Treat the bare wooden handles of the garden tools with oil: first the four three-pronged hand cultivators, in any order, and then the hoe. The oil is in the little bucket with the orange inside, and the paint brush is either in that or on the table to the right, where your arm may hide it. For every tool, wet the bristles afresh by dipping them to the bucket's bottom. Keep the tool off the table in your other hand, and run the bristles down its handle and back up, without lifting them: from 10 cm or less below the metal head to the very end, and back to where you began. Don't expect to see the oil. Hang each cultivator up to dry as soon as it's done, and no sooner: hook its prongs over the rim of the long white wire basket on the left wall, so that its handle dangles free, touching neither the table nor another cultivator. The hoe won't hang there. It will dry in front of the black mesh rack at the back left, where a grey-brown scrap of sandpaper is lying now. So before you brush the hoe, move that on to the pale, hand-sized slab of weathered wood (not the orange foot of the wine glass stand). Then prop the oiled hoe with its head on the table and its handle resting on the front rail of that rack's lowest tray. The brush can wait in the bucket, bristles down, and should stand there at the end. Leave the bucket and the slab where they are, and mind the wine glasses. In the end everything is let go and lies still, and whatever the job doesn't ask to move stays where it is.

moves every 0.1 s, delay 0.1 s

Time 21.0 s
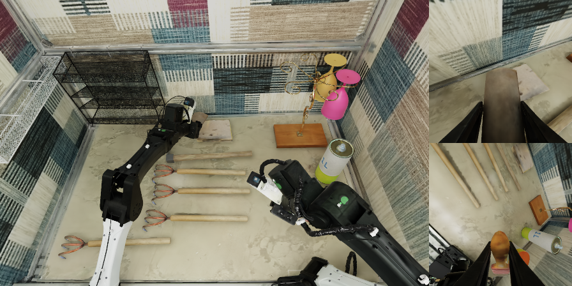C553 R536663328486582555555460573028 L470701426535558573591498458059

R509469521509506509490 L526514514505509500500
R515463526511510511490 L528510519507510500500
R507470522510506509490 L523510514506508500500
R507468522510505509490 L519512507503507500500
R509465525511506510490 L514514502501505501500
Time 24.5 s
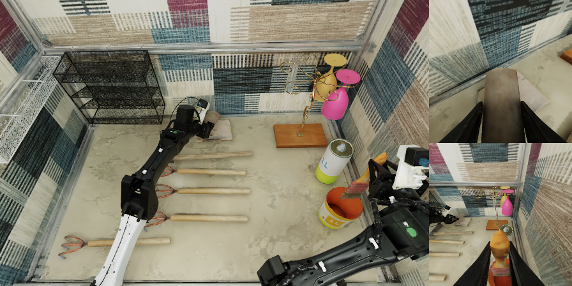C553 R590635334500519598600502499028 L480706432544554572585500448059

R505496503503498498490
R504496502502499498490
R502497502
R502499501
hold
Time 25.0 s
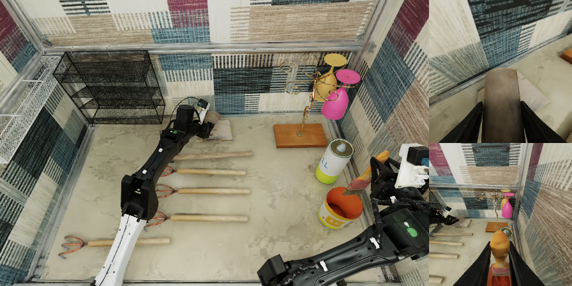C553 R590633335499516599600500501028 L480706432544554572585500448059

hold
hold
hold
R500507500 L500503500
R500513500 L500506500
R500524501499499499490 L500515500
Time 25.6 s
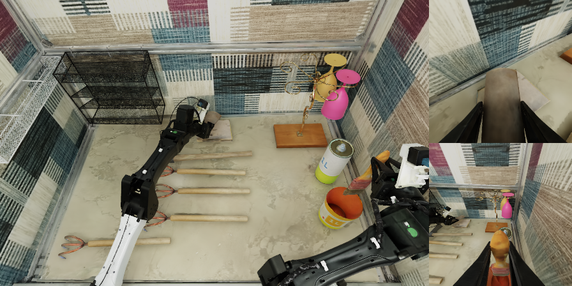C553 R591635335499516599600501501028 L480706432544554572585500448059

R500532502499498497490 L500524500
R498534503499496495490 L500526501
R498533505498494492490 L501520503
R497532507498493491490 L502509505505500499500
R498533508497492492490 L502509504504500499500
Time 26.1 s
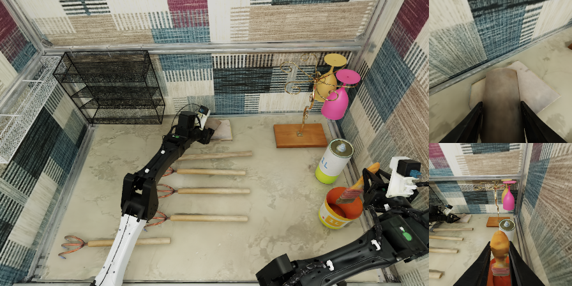C553 R591651336494519598600503505028 L480715431544555571585500448059

R498536508496492493490 L500510502
R499536509495492493490 L500509501
R498538510494492493490 L500509500501500500521
R497538511493491492490 L500509500500500500521
R497534511493491492490 L499508500500500500513
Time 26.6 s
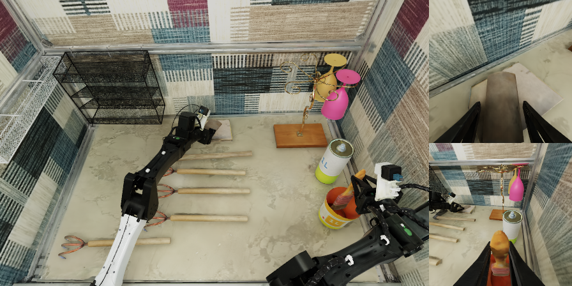C553 R590666340483526595598504517028 L480716432544553572585500448079

R498533511493492493490 L499507499
R498531510494494494490 L498497495
R497529508495495494490 L496485492
R497522506496496495490 L493463487500499500500
R498518505497497496490 L491451483499497499500
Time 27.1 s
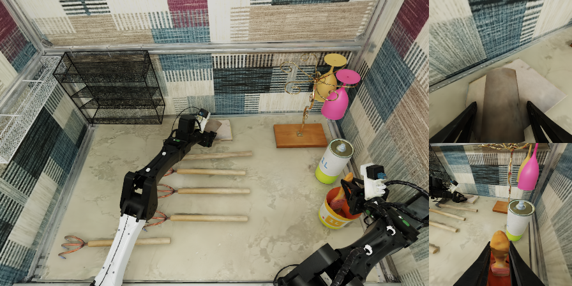C553 R588678344474534591596503526028 L479719430544555571585499448079

R498512503497498497490 L492449486500497499500
R498509501498499497490 L492449487500491496465
R499506501498499498490 L490458484496486493465
R499505500 L488473479492480491481
R498505500 L490477479491477490500
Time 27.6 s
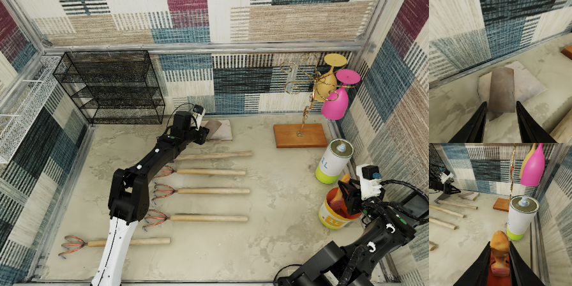C553 R588680345474535590596502527028 L475708424540557572589495455045

R498505500498499498533 L492478478491476489500
R498505500498499498533 L492476477491475489500
R499505499498500499528 L489476476490474489500
R500504499 L487477476489473489500
R501501493 L485479475489473489500
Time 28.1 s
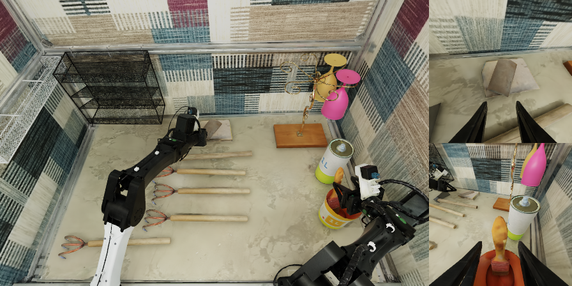C553 R588680345473536590596501528059 L474705417527563573596481481045

R503498488 L484483473488473489500
R504494482 L484488470487473490500
R506488478500501500500 L485490469486473490500
R501485483501504500491 L485491468486474491500
R495486489501506500491 L485492467485474491500
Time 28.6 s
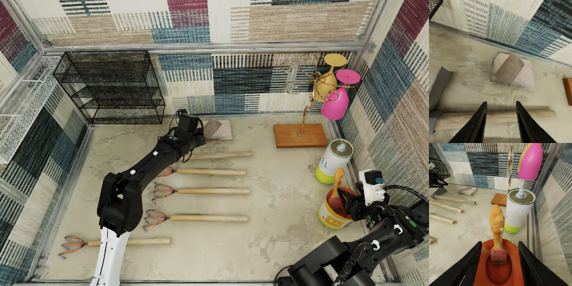C553 R591681340477540589597501525058 L470702409513570570594468514045

R490487496500511500494 L484489468486473491500
R492491500498517500500 L484485469487473491500
R495495504496522501500 L485481469488473491500
R501496507496527501500 L485479468488473491500
R506496507496530502500 L485480468488474492500
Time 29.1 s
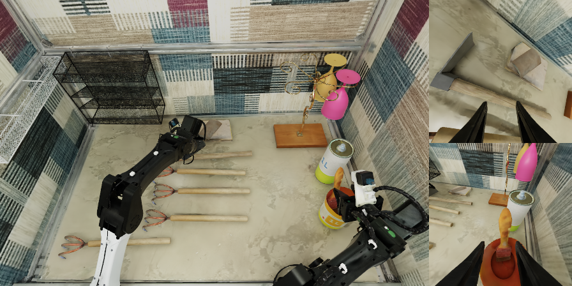C553 R584679339492543590599496511051 L466704400501582557579464549045

R510495506496533501500 L485482467487474492500
R514494506497534501500 L485486468487474493500
R516493504498534499500 L484490468486474493500
R519493503499534499500 L484496469485474494500
R520492502500535498500 L484503469483474494500
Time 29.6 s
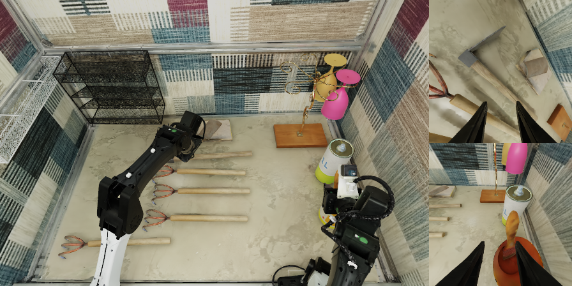C553 R580680341512550586599494490051 L463699394496588548559463572045

R520489502501535497500 L484510469481475494500
R518486502502536496500 L484520467479475494500
R519483502503538496500 L482527465477475494500
R518478502504539495500 L480526466477474494500
R518476501505541495500 L480521468478475494500
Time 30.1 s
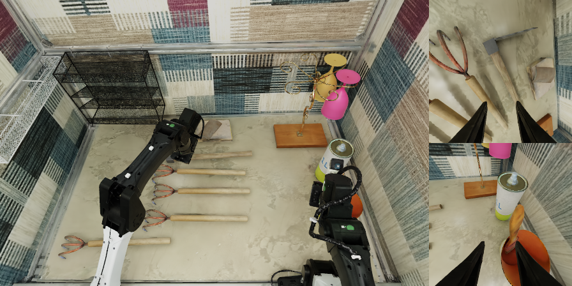C553 R577683344538558572592486462051 L460700387495594533529470591045

R517477499505540495500 L482517469479476494500
R518478497507533495500 L486514472482482496500
R516481495507532495500 L488513474484485498500
R512480495507532495500 L489513475485487499500
R506481499505532494500 L490512478486490500500
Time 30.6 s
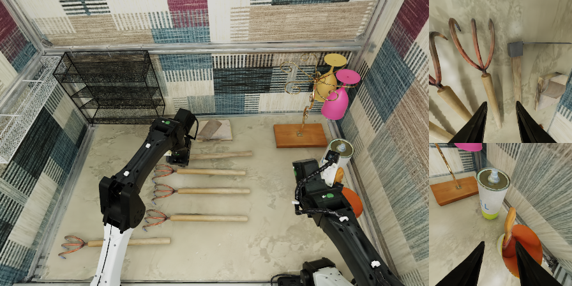C553 R578682345562559551574478436051 L458702383498598521507479598045

R506484498504532494500 L489511481488493501500
R510484493505525494500 L489510483489495502500
R510483491505524493500 L490509483490496503500
R508483491504524493500 L490509483490497503500
R506484495503521493500 L490509484490497503500
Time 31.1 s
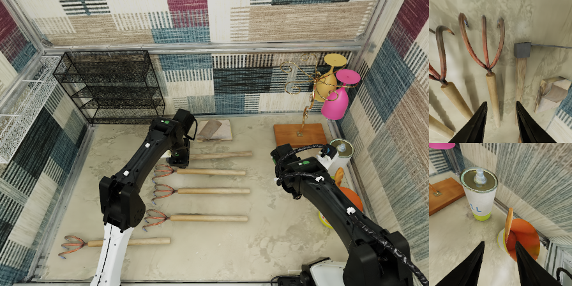C553 R576682347575559529552474418051 L457703382499598518502483598045

R507486494503517493500 L491508485491498503500
R509485491503511493500 L493505488493499503500
R508484493504506493500 L495502490495500502500
R508485496503503493500 L498500493
R507486498503502493500 L499500497
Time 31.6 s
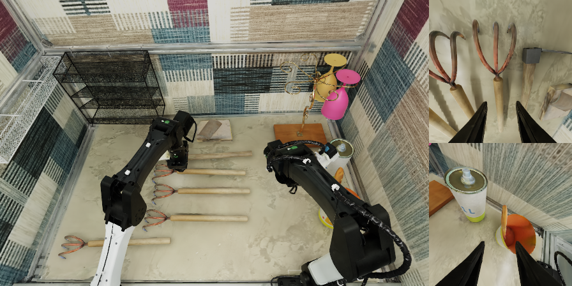C553 R576682346579558519541473413051 L455705380496599511501489599045

R507486499503502493500
R506488500502501494500
R504491501501500496500
R502496501
hold
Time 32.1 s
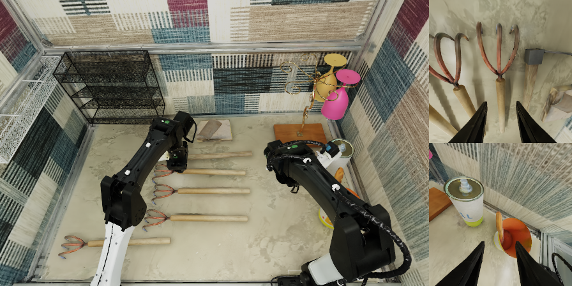C553 R577678345582554519538473411051 L455705379496599510501490600045

hold
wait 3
R504503501 L500503501
R508506502499501500500 L500508501
R518513506499503500500 L500519501
R528520507498504500500 L499527501
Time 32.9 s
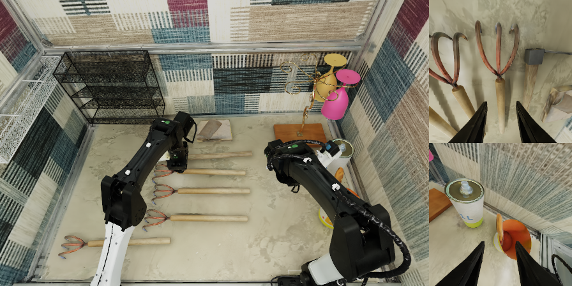C553 R579679346583553518537473411051 L455707379495599509501491600045

R533525509497504499500 L500530502501499500500
R533526512497503499500 L500528505503499499500
R524520514 L501520507504499499500
R518516513499500500500 L501512508505499499500
R509510510 L501502507505499499500
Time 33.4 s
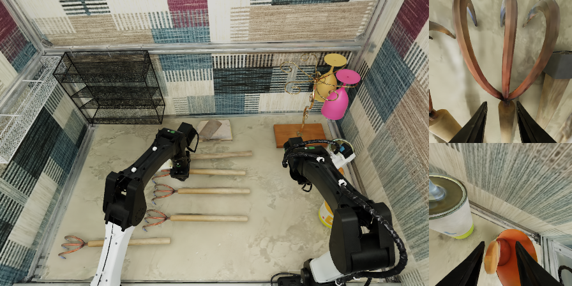C553 R591686348584553510530468410051 L455720379495600508501492600045

R505507506 L499500503503499499500
R503506503 L498497501
R502506501 L498496500
R502506500 L498496499
R503506499 L498496499
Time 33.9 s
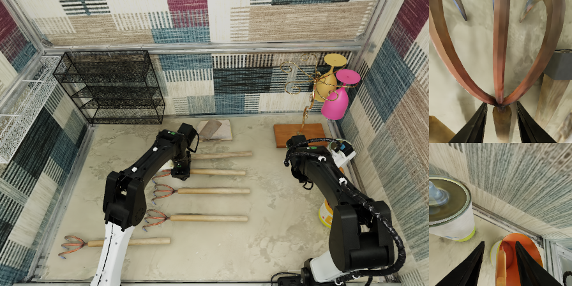C553 R592687350584553511531469410051 L455721380496599510501490600045

R502505499500500500460 L498495499501499500460
R501502500500500500460 L499493500501499500460
R500500501501500500468 L499492500501500500477
R500500501501500500489 L499492501502500500481
R500499501501500500491 L500492501502500500481
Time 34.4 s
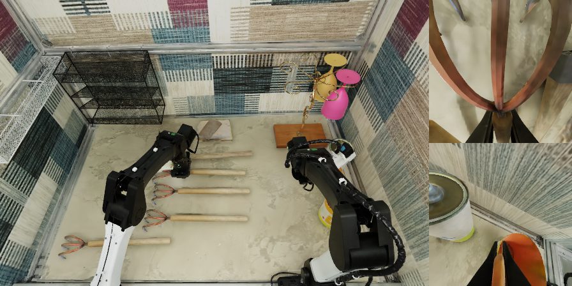C553 R592688349584553510531468411009 L455722379495599509501491600020

R500500500501500500491 L500492502502500500481
R500499500501500500491 L501494502
L501495502
L502496502
L502497501
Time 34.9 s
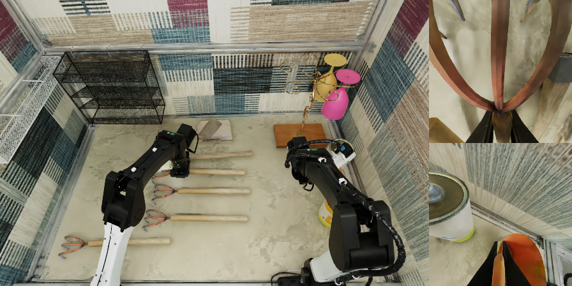C553 R593688349584553510531468411009 L454721379494599510500490600020

L502497501
R500499500501500501491 L501490500
R500498500502499501491 L501484499
R500495498505497503491 L500470497
R501491496508495505491 L500458496501501500490
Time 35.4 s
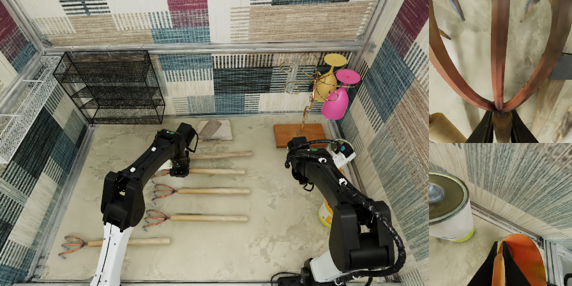C553 R593688349584553511532468411009 L454718379494599510500490600020

R501490497508494506491 L500458495
R502487492511492508491 L499458489502506503490
R503486487513490509491 L497461483502511507490
R501491490509492508491 L497475484501510507490
R500486491508491507491 L498478482502515510490
